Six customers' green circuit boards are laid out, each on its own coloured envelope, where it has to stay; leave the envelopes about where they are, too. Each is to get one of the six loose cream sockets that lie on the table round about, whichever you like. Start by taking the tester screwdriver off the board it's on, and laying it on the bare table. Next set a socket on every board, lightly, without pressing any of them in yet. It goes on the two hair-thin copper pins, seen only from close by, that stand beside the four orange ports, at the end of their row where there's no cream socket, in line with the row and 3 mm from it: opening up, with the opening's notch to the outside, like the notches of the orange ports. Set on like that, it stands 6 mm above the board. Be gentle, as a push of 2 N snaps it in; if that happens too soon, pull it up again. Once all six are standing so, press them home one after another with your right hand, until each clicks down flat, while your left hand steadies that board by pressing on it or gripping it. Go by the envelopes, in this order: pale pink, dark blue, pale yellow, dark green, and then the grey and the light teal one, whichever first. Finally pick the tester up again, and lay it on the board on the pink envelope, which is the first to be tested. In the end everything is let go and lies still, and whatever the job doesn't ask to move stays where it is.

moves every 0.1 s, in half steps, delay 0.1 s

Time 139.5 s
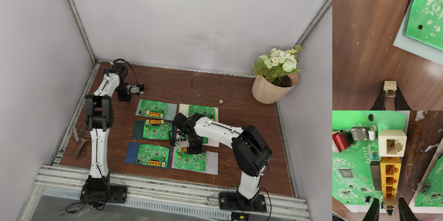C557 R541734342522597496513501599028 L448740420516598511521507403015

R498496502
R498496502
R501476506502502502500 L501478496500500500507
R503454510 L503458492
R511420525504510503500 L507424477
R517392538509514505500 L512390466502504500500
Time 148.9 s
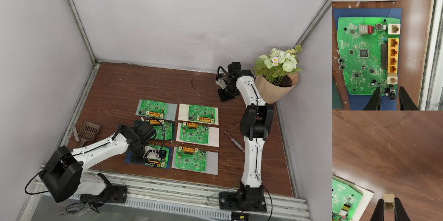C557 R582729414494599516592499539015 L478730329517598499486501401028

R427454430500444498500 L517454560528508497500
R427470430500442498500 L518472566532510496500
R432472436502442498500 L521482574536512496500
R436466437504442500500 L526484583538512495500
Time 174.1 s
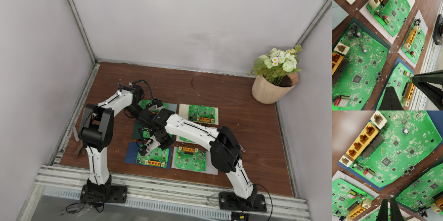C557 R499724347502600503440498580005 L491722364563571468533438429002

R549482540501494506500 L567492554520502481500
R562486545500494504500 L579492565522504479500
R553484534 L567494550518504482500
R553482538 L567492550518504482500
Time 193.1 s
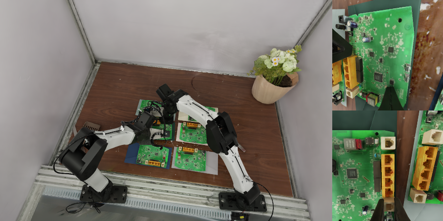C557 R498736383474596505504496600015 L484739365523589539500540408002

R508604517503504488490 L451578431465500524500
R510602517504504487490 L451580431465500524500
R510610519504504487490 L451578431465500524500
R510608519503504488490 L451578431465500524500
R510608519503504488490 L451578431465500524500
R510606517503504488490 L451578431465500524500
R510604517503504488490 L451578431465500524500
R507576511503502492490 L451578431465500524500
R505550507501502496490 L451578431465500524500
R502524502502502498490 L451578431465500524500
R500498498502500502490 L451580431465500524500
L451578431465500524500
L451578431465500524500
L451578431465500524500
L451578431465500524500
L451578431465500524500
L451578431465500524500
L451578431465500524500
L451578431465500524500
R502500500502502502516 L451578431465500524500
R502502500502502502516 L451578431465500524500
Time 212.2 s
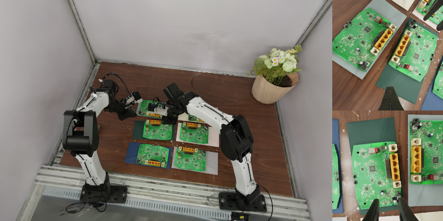C557 R501723376462592509517497599028 L464723382559580509538482409002

R558494450496498482500 L495488476530514516500
R560492450498498482500 L499486478530514516500
R564494448498498480500 L501490474530516518500
R577498434493498475500 L505494457531518520500
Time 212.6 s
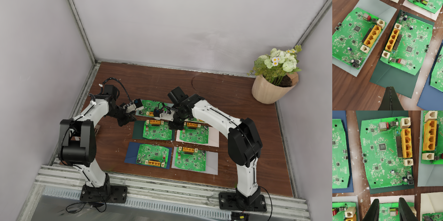C557 R510722368471595507517498599028 L464723375555582513531495405002

R560496448496496480500 L503490471526514517500
R560496446496496480500 L509490477526512517500
R565500440493496479500 L515494476528512519500
R578500430493496475500 L523498461529516521500
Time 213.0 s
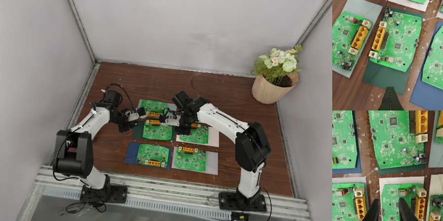C557 R519722361480598505516498599028 L467723368551585516522505403002

R560496444494496481500 L515492474524510517500
R561502442493496479500 L520488481526510517500
R565510440493496479500 L530492478526510517500
R578518428493496475500 L540496463527512519500
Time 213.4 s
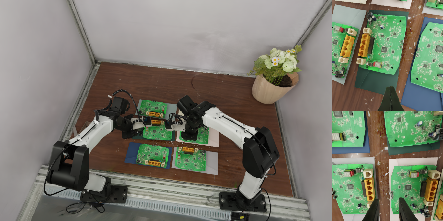C557 R529722353490599503516499599028 L473723359546587519508517402002

R562510444493496479500 L527494476522506515500
R547522458496496482500 L528492482524504515500
R540538465496498486500 L536494479526504517500
R540552463494498487500 L543494471528506517500
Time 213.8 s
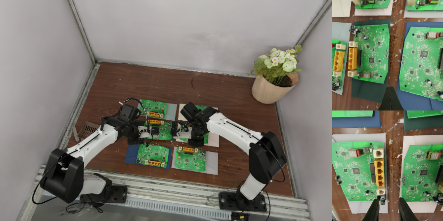C557 R537725346499600500516500599028 L480723351541589521496525403002

R527534475497496490500 L546490466530508518500
R511512491 L547488472530506518500
L544490479528504517500
R503498494 L546490478530504516500
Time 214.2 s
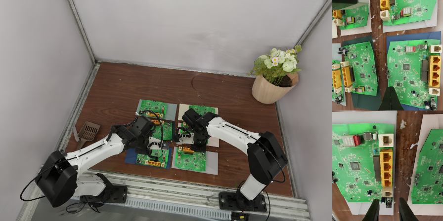C557 R540729344502600499516501599028 L490723340535591524478533408002

R505498491 L550488482530504518500
R505498491 L551488486528502517500
R505500491 L557490489528502515500
R503502494 L559494489528502515500
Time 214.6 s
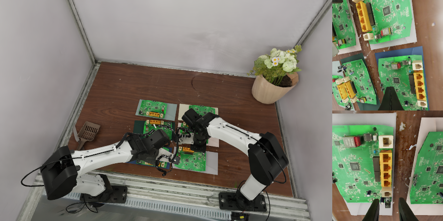C557 R540729343502600500514500599028 L497724334529591528466538414002

R503502494 L557496487526504515500
R501500496 L560510493524502513500
R504500498 L553518504523498509500
L551524508521498505500
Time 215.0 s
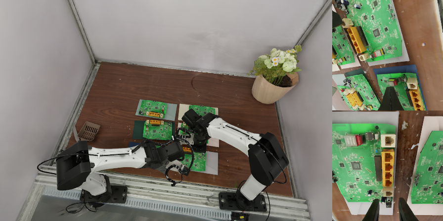C557 R540729343503600499514500599028 L507728327521592533453540421002

L550516510518496500500
L548506516518496496500
L547500518517494492500
L541498519515494492500
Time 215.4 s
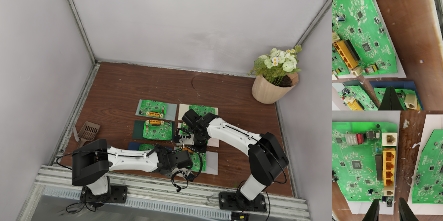C557 R540729343503600499514501599028 L511734326517592536449540424002

L534498518513494492500
L532496518513494490500
L532496518511494491500
L532496516511496493500
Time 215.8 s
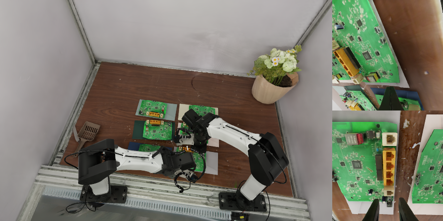C557 R540729343503600499514501599028 L514736326517591537448540425002

L532498516511496493500
L528494515511496493500
L522490515511494493500
L520486518511494491500
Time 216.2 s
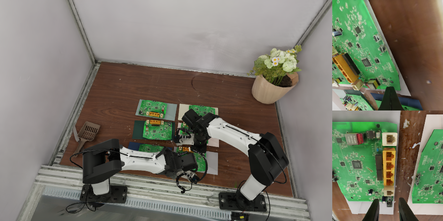C557 R540729343503600499514501599028 L515738326517591537447540425002

L518486518511494491500
L518486518511494491500
L516486516509494493500
L514488514507494493500
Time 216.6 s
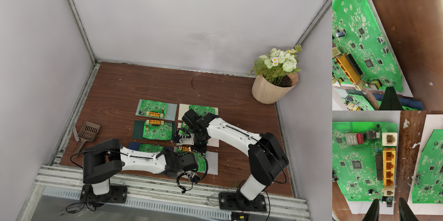C557 R540729343503600499514501599028 L517737327518590540448543426002

L511492509505496495500
L505498505
hold
hold
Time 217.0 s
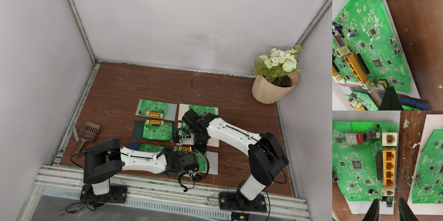C557 R540729343503600499514501599028 L518736328519589542451546426002

hold
hold
R498500500500500502479 L500508498
R498500500500500502479 L502514498
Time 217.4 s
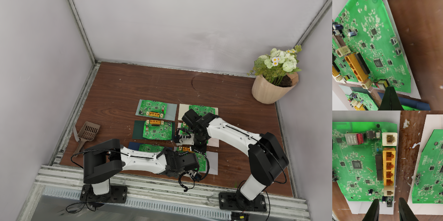C557 R540729343503600499514501599023 L518736328519588542451546426002

R498500500500500502490 L502522498
L500524498
L498522498
L494520497
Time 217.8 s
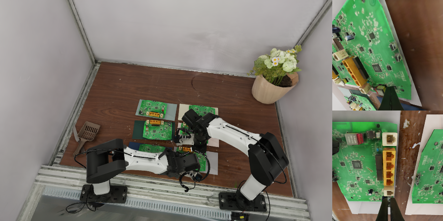C557 R540729343503600499514501599005 L520738329520588542451547426002

R498508500 L487522494
R500514500 L481524492497500506500
R500522498 L470532488494502513500
R498524500 L464538482490502517500
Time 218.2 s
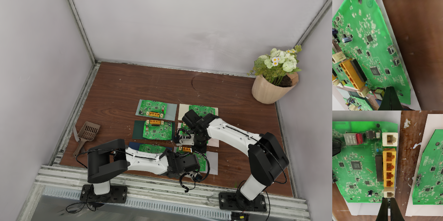C557 R540730342503600499513500599005 L520739328520588542451547426002

R496518500 L446552474485504524500
R494514503 L431566466482504530500
R496510502 L423572463478504535500
R498510500 L423572463480504535500
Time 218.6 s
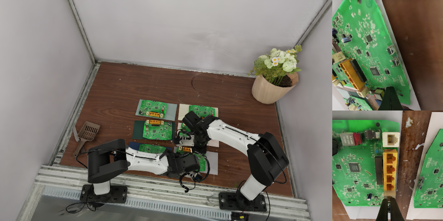C557 R540732342502600500513500599005 L520740328520588543451547426002

R500510498 L427570465480504533500
R500520496 L427570465480504533500
R500528496 L427568465480504533500
R501536496496500497500 L427568465480504533500
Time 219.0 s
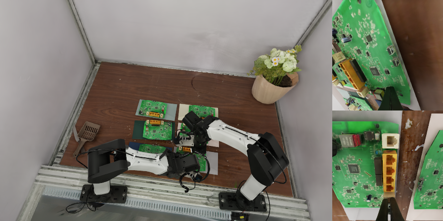C557 R540733342502600500513500599005 L520740328520588543451547426002

R502538498495500495500 L427570465480504533500
R504542498493502495500 L427568465480504533500
R504540498493502495500 L427570465480504533500
R503544496493502495500 L427570465480504533500
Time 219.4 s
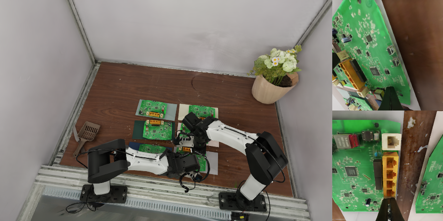C557 R540734342502600500513500599005 L520740328520588543451547426002

R503550494493500493500 L427568465480504533500
R505556493493500493500 L427568465480504533500
R505556495493502493500 L427568465480504533500
R507554495493502493500 L427570465480504533500
R505554495493502493500 L427568465480504533500
R505554495493502493500 L427568465480504533500
R505554495493502493500 L427570465480504533500
R507554495493502493500 L427570465480504533500
R507554495493502493500 L427568465480504533500
R507554495493502493500 L427568465480504533500
R505554495493502493500 L427568465480504533500
R505538495493502495505 L444550475485502524500
R504520498495502495505 L462530483490502517500
R504504500496502497500 L477510493495500509500
R502488500498502498500 L494492501500500500500
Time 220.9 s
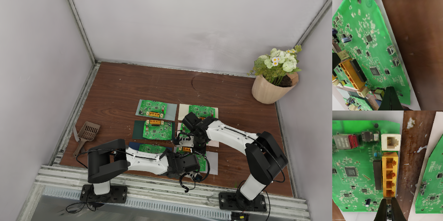C557 R540734342502600500513500599008 L520740328520588543451547426002

R504474500 L490472501
R504460501 L486452500
R513440504500506498500 L482416500496498502500
R519424506500510500500 L482382500496496499500
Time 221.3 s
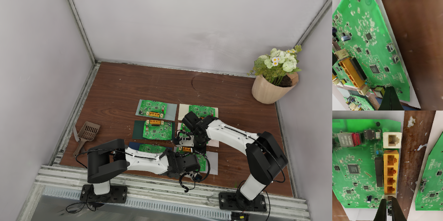C557 R540731342503600499513501599008 L519736328519589542450546426002

R541432507500518500500 L468378504492490497500
R561446507500524500500 L446394507486486500500
R567464502498526498500 L430424507480484504500
R575478503498528496500 L412458509475476507500
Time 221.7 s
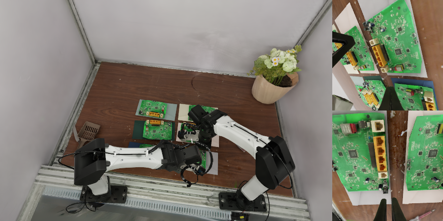C557 R547722345501600501523499597008 L517718331521588542457547422002

R585492500496532497500 L402478510470470504500
R568498498496526497500 L420488504474476503500
R570496499498528498500 L418494504474474501500
R571494503498528498500 L411502501470472500500
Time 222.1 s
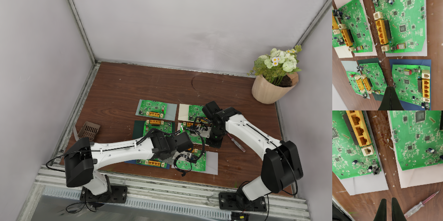C557 R557722346502600499536500593008 L508714335516592537468540414002

R559494501498524498500 L423506497474476501500
R567494506500526498500 L415504500474472501500
R571496503500526498500 L415502498472470499500
R559498501500522498500 L427504493474478501500
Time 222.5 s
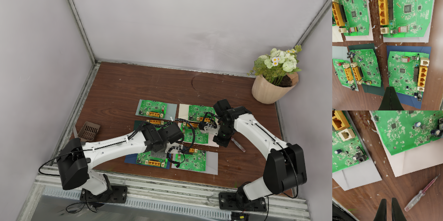C557 R567721347502600499549500587008 L498714338511595529482531406002

R567496504500524498500 L421502496474474501500
R571496505500526498500 L419504494472472501500
R559496503500520498500 L430504488476478501500
R567496504500524498500 L422502491474472501500
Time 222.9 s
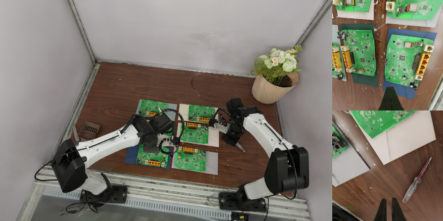C557 R580722349501600498563500577008 L485714342506598521501521402002

R571496503500524498500 L418502490472470501500
R559496503500520500500 L432502488476476501500
R559508505500520498500 L432500488476476503500
R547516506500516498500 L440498485478478503500
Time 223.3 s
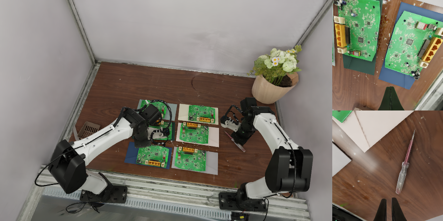C557 R589722349501600498572500569008 L476715345502599513515513402002

R547524508498516500500 L440496487478478501500
R539524505498514500500 L454494489482484500500
R525526505498508500500 L464494488484488500500
R512524503 L472494487486490500500
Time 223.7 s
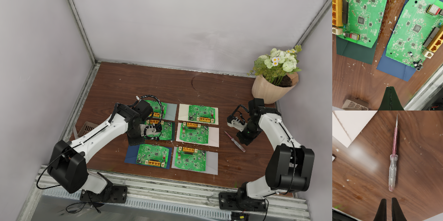C557 R595724350501600499577500563008 L468715346500600507526507404002

R510524503498504500500 L470498488486490500500
R510522503 L474498487486492500500
R508522503 L476498487486492500500
R508520503 L478498487486494500500
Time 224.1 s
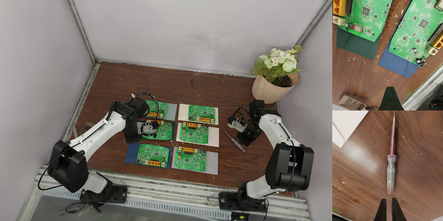C557 R596727350501600499578500563008 L465715347499600505533505406002

R508520503498504500500 L478498487486494500500
R510520501 L480498486486494500500
R508516499 L486496486488498499500
R506512499 L492496483490500497500
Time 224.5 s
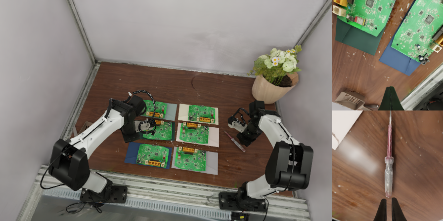C557 R596728350501600499578500562008 L462715348498600503536504407002

R504510500 L496496480492502497500
R504508500 L496498480492502497500
R504508498 L496498482492502497500
R502504500 L496498482492502497500
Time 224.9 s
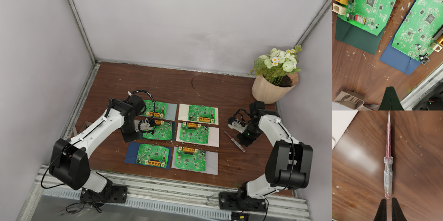C557 R597729350501600499579500562008 L462715348498600502537503407002

L496498482492502499500
L496498486
L499496492
L500496496
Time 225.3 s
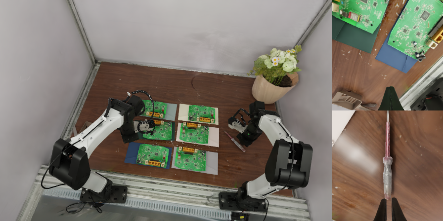C557 R597730350501600498579500562008 L461715346498600498536499407002

hold
L500496502
L500498504
L500498504
L500498504
L500498504
L500498504
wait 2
R500498500500500500520
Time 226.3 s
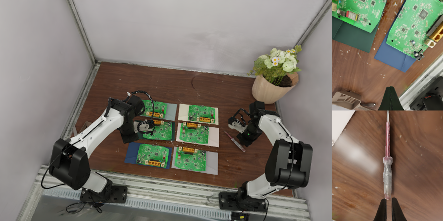C557 R597730350501600498579500562008 L461714345498600498536498407002

R500498500500500500520
R500498500500500500511
hold
hold
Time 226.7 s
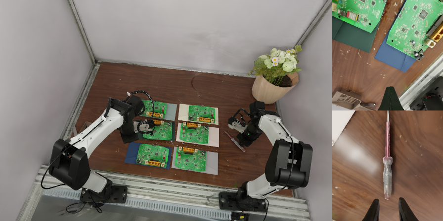C557 R597730350501600498579500562028 L461714345498600498536499407002

hold
R498512498
R498524498
R496528499
R496532497
R496530500
R498528502
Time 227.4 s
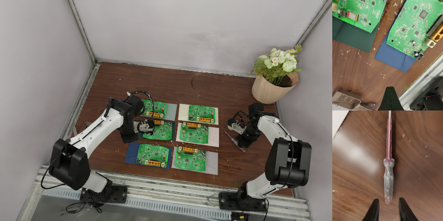C557 R597733350501600497579501562028 L461714345498600498536499407002

R498526502
R498526502
R498526500
R498522500
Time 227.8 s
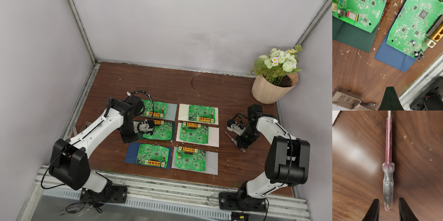C557 R597736350501600498579501562028 L461714345498600498536499407002

R498516500
R498510500
R498508498
R496508497
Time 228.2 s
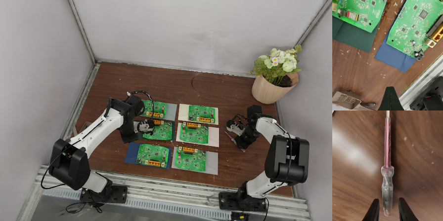C557 R597737350501600498579500562028 L461714345498600498536499407002

R498506496
hold
hold
hold
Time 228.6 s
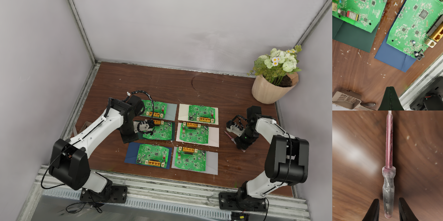C557 R597738350501600498579500562028 L461714345498600498536499407002

hold
R500500500500500500480
R500500500500500500480
R500500500500500500490
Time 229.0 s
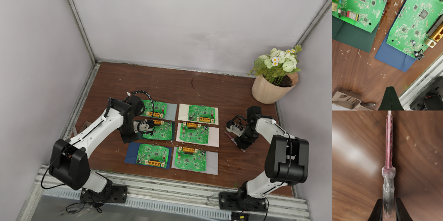C557 R597738350501600498579500562012 L461714345498600498536499407002

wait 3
R496480500500500500505
R494458501
R486422502500494500500
R477388511502490500500
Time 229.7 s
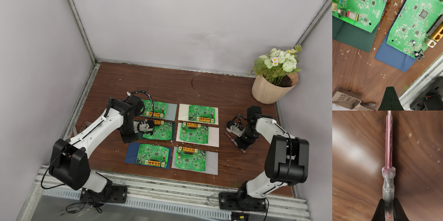C557 R597736349501600496579502561012 L461714345498600498536499407002

R451394514504478500500
R430420507500470500500
R431454492494472499500
R429472495494470499500
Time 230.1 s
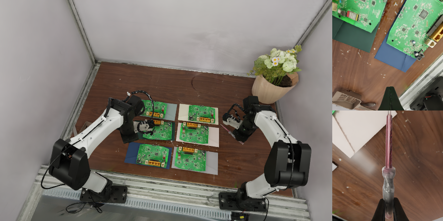C557 R587723353501600499569500572012 L461714345498600498536499407002

R428480505498468498500
R437486510500472498500
R433490514500470498500
R430490517500468498500
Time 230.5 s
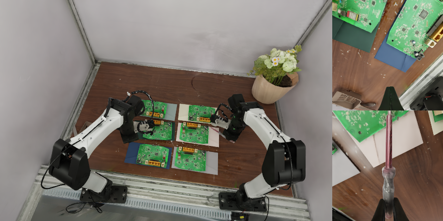C557 R576722354501600498557501582012 L461714345498600498536499407002

R434490518502468500500
R430490519502466500500
R428490521502464500500
R432488520502466500500
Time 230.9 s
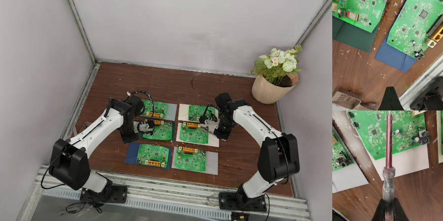C557 R566722356502600498544501590012 L461714345498600498536499407002

R428496519502464500500
R428504517502464500500
R439504516500468498500
R452520516502474500500
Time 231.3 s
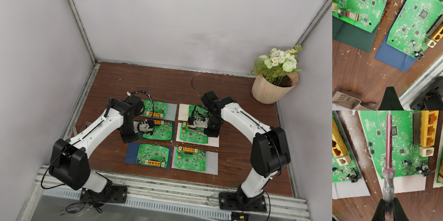C557 R553724358502600497526502597012 L461714345498600498536499407002

R466530516504480500500
R476528515504484501500
R481532510504486500500
R487532506502490500500
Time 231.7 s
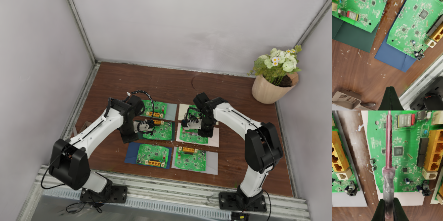C557 R549728360502600498520501598012 L461714345498600498536499407002

R489532505502492500500
R491528505502492500500
R491524505502492500500
R491520505502492500500
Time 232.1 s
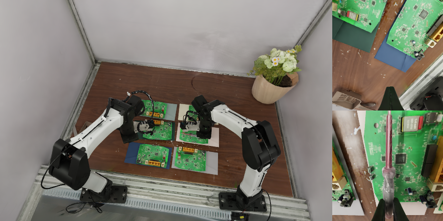C557 R548732360502600498518502598012 L461714345498600498536499407002

R491516505502492500500
R492516503502492500500
R494518501502492500500
R494516501500494498500
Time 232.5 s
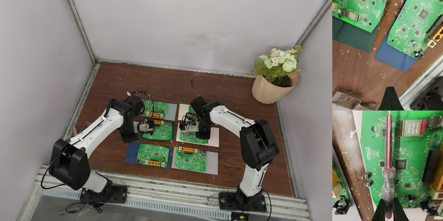C557 R547735361502600499517501599012 L461714345498600498536499407002

R494512501500494498500
R494506503
R494502503
R496502502
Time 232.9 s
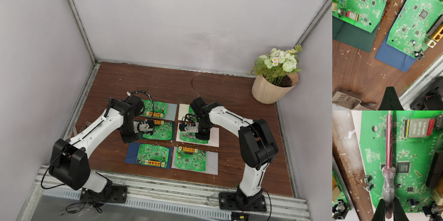C557 R547736360502600498517501599012 L461714345498600498536499407002

R496502502
R496502502
R496502502
hold
hold
